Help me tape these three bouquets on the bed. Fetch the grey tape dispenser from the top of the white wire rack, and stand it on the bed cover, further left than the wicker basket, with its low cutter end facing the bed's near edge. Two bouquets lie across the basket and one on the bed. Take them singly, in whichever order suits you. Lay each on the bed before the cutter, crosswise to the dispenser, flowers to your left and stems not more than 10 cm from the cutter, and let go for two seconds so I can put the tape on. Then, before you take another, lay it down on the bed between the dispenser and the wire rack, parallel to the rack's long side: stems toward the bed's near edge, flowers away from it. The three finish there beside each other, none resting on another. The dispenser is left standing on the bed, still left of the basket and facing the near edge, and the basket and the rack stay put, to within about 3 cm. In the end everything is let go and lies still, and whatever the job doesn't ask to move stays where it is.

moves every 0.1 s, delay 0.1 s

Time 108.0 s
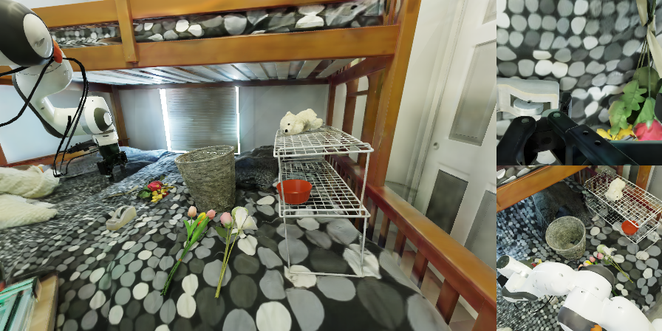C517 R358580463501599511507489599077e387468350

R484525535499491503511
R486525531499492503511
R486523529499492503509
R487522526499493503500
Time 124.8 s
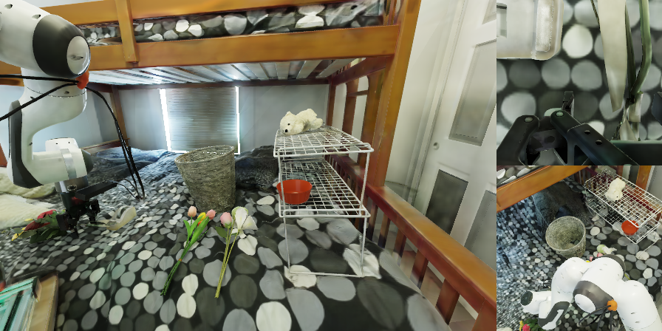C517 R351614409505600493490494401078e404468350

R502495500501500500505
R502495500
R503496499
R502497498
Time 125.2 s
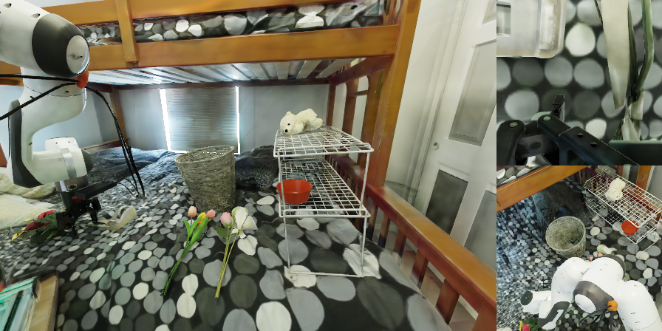C517 R351614410505600494490494401088e404467350

R502498497
R501499497
hold
hold
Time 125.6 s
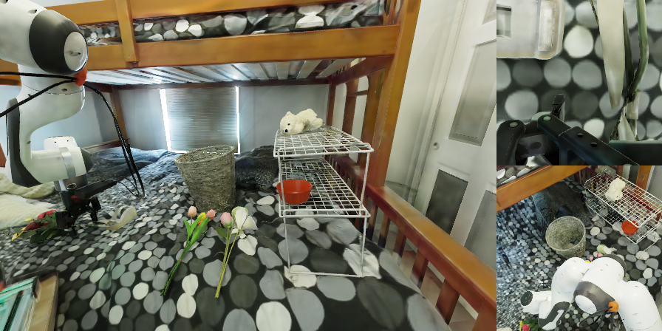C517 R351613409505600494490495401088e404466349

hold
hold
hold
hold
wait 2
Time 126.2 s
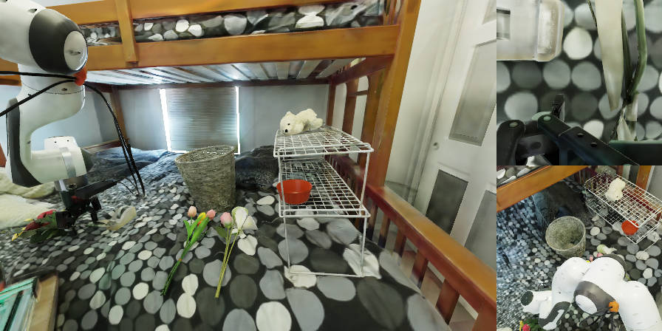C517 R352613409505600494490495401088e404466349

hold
hold
hold
hold
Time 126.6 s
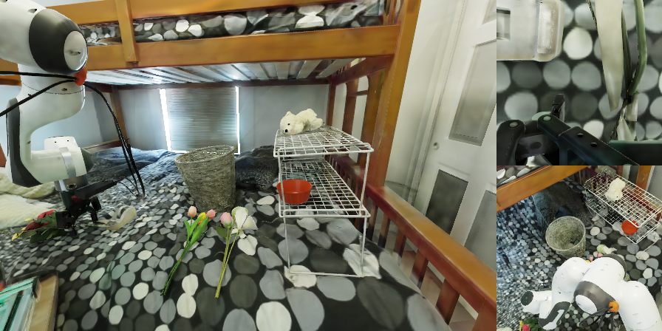C517 R352613409505600494490495401088e404466349

hold
hold
hold
hold
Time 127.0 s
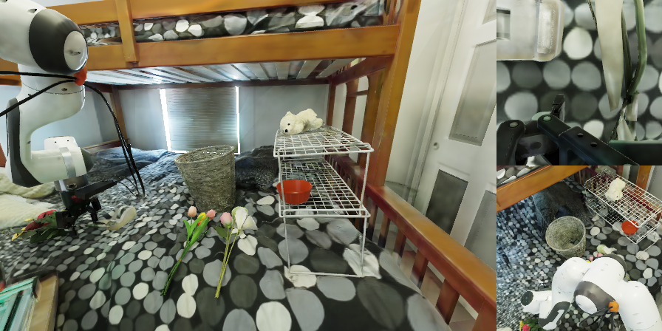C517 R352613409505600494490495401088e404466349

hold
hold
hold
hold
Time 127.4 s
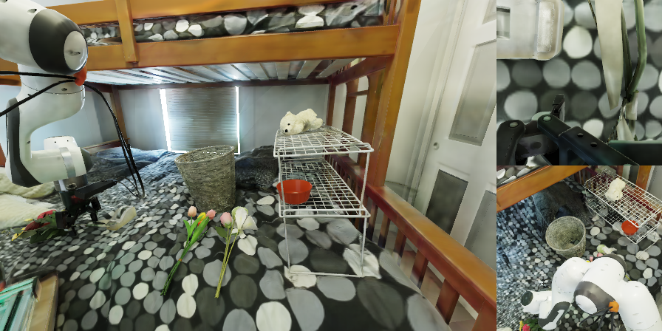C517 R351613409505600494490495401088e404466349

hold
hold
hold
hold
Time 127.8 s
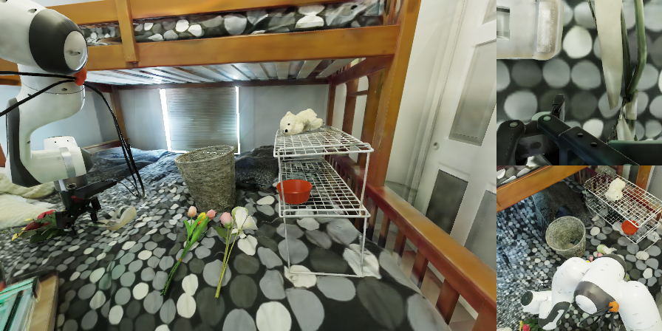C517 R351613409505600494490495401088e404466349

R500497501503500499491
R500493501506500499491
R501493501505500499460
R503494500504499498460
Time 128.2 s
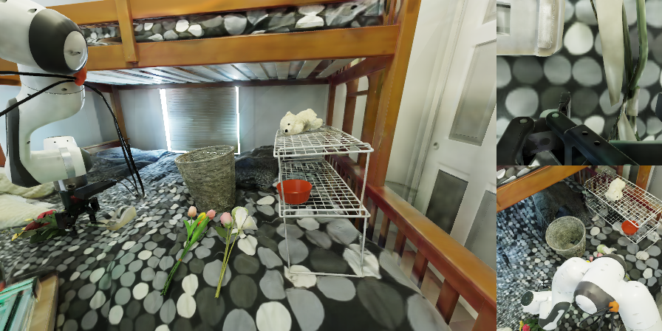C517 R350613410504600495490496401078e404466349

R505494500503499497460
R505495500503499497460
R505495500503499497460
R505495500503499497460
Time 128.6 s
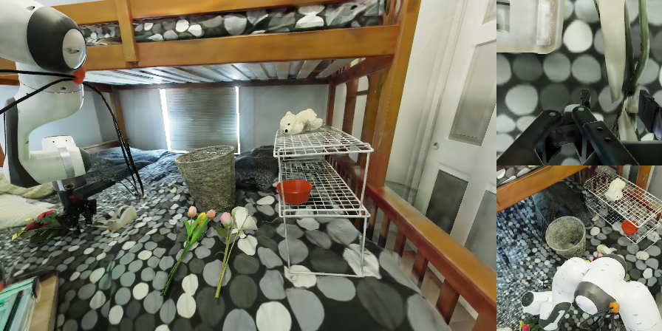C517 R350612409504600496490497401042e404465349

R505496500503500498463
R504497501502500498467
R503498501501500499468
R501499501501500500468
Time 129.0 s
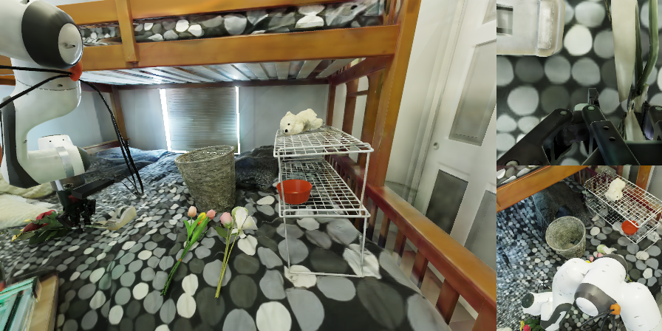C517 R351611409505600499490499400033e403464348

hold
hold
hold
hold
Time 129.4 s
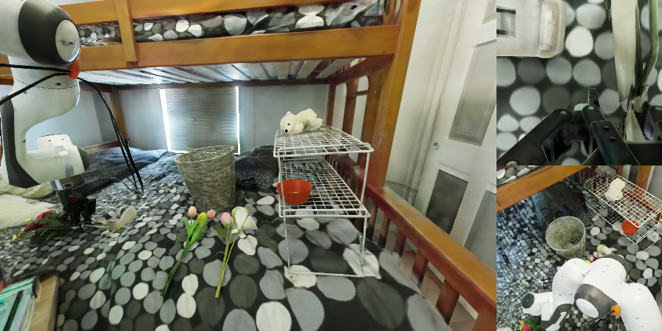C517 R352611409505600499490500400033e403463347

R500479497499503500490
R500457493499505500490
R507440488499511501490
R516430482498515500490
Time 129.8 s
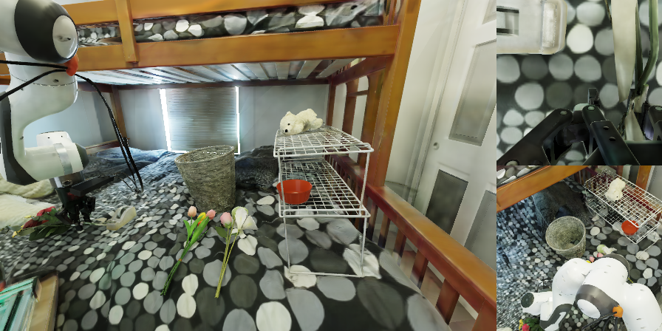C517 R350606410504600500487500401033e403461344

R529441479498519499490
R537456477497522499490
R541473477497524500490
R540485478497526501490
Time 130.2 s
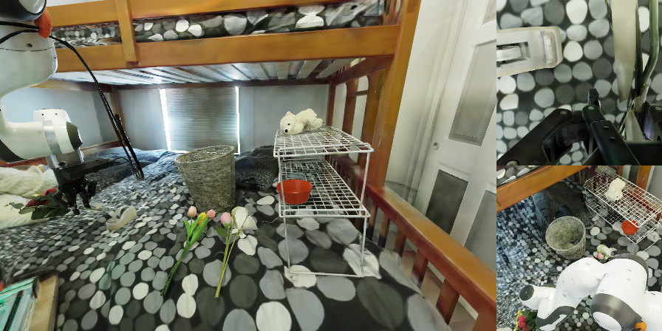C517 R357590408503600500468501405033e404449332

R538492480497526502490
R535495483498526502490
R533496485499526503490
R533496487500527503490
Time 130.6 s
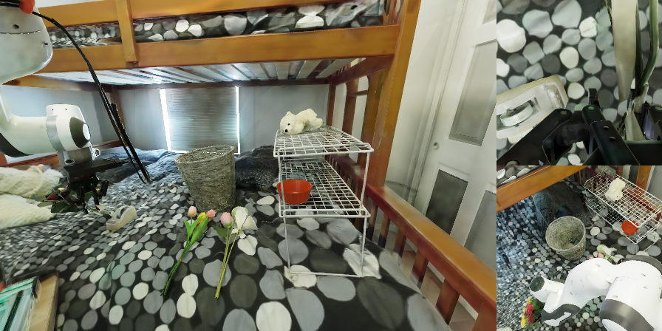C517 R370588403502600497444499417033e404445324

R534496487500527503490
R535496488500527502490
R535497488500527502490
R535497489501527502490
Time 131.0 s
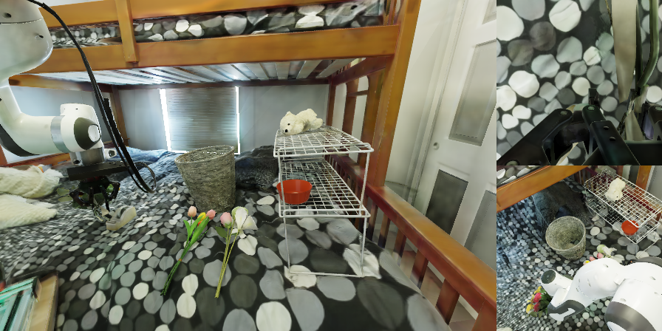C517 R380587400500600497424498435033e405442320

R534497489501526503490
R535497489501526502490
R535498489501526502490
R534499490501527502490
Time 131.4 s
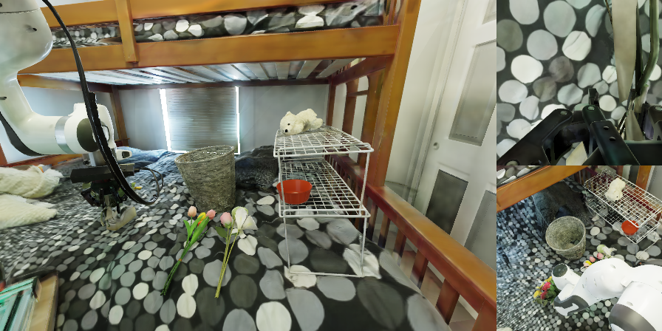C517 R392587398497600499409497458033e405441316

R533503490501527502490
R533506491501527502490
R531516494501526502490
R529524497501526503490
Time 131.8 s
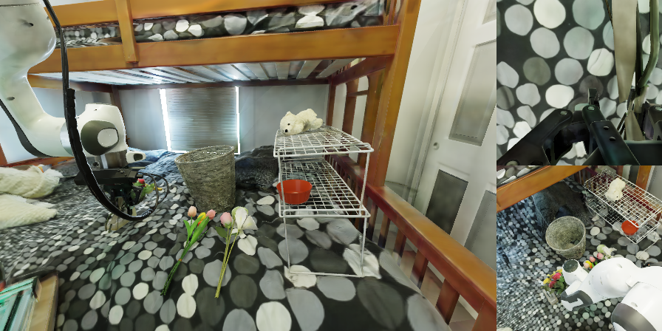C517 R403588396497600501401497484033e406440314

R521536501501522503490
R512544505500517503490
R504547507499512504490
R498544509499509504490
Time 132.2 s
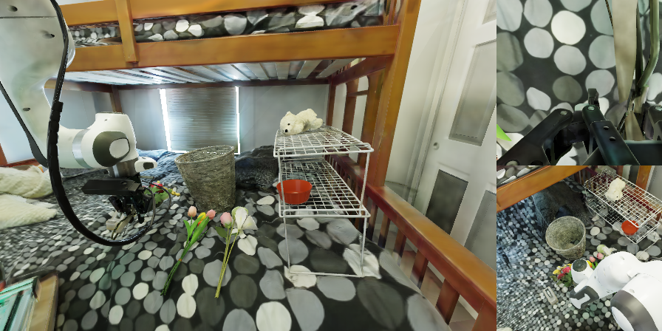C517 R412595395498600505400498506033e411442317

R496537510499505504490
R496531511499503503490
R496526510
R497523509
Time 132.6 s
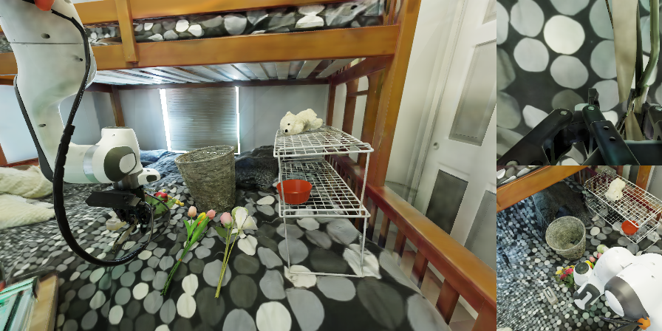C517 R412603395496600505401495512033e415447325

R497521508
R498520507
R498520506
R498520506
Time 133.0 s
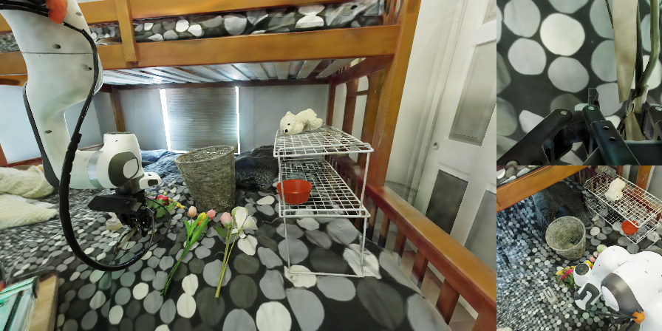C517 R412607396496600505401495513033e416449328

R497517506
R497514506
R497512506
R498510506
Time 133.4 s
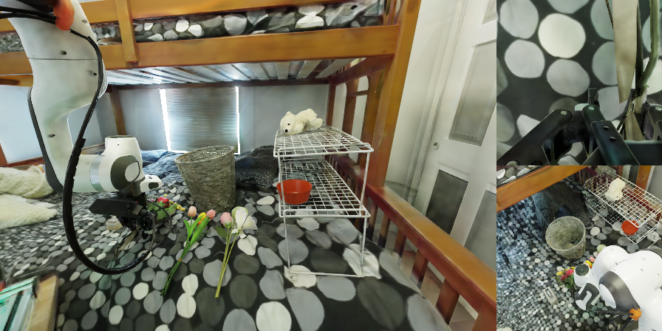C517 R412609396496600505401495513033e417451330

R498509505
R498509504
R499507503
R499504501
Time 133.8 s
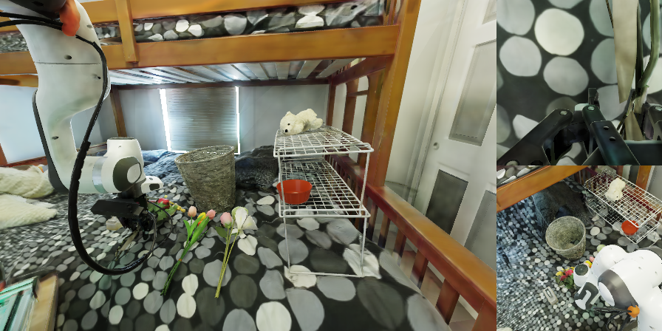C517 R411611397495600505401494512033e418452332

hold
hold
R500499498
R500499498
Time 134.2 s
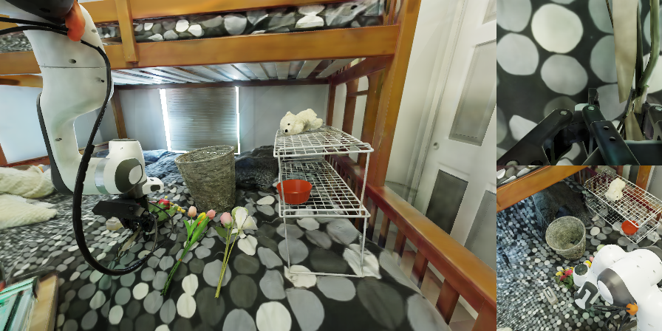C517 R411612397494600504401494512033e418453333

R500499498
R500499498
R500499498
R500499498
R500499498
R500499498
R500499498
R500499498
R500499498
R500498498
R500498498
R500498499
R500499499
hold
R500499500500501500540
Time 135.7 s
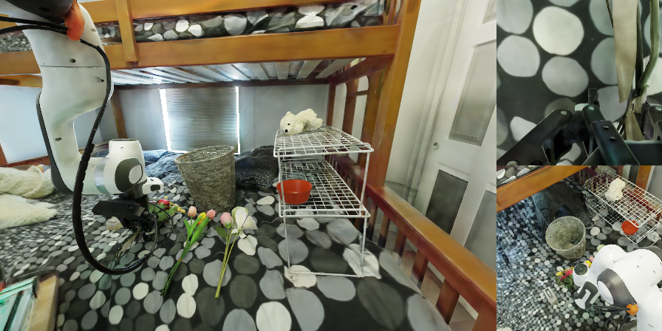C517 R411612397495600504401494512033e418453333

R500499500500501500540
R500499500500501500540
R500499501500500500534
R500499501500500500524
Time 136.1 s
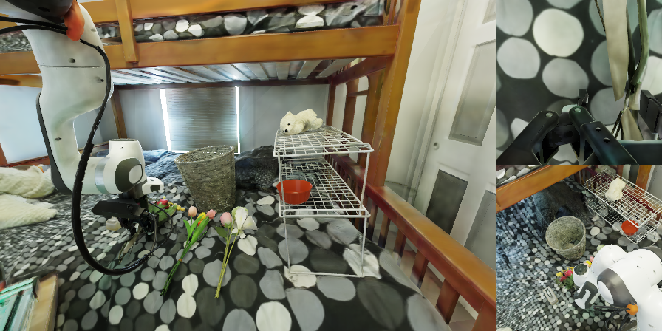C517 R411612397495600503401494513055e418453333

R500499501500500500515
R499499501501500500506
hold
hold
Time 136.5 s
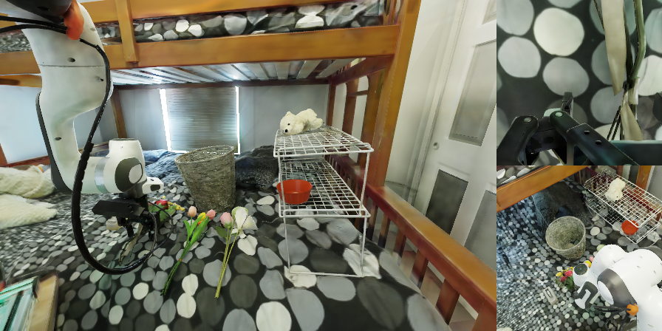C517 R411612397495600503401494513075e418452332

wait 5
R500476501
R501452501
R501431499500500500506
R505418495499498499506
R507414491498498498509
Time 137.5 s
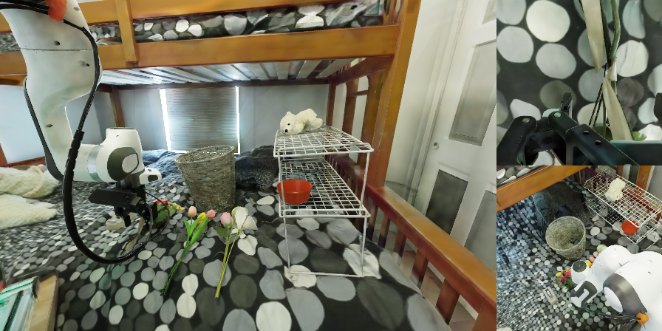C517 R410600399493600505401492515079e415447324

R507414489498497498500
R505415489499497498507
R504416490499497498500
R503440492499497499500
